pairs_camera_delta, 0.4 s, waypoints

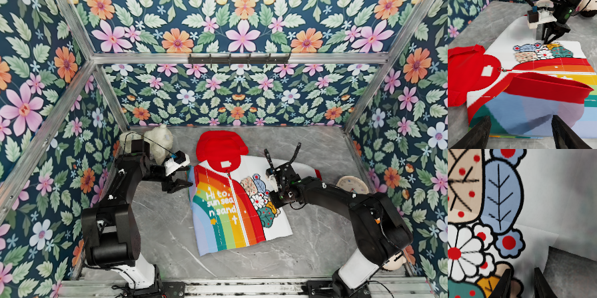R 210 203 952, -17 33 93, 90 -34 28, 26. L -130 99 840, 82 16 55, 25 77 -59, 66. Camera 902, 0 -61 -79

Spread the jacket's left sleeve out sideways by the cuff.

R: position x=+27 y=-14 z=+10 rotation rx=+0.3 ry=-1.3 rz=-1.8 grip=-26 | L: position x=-31 y=+24 z=-3 rotation rx=+3.6 ry=+8.9 rz=-10.4 grip=-41
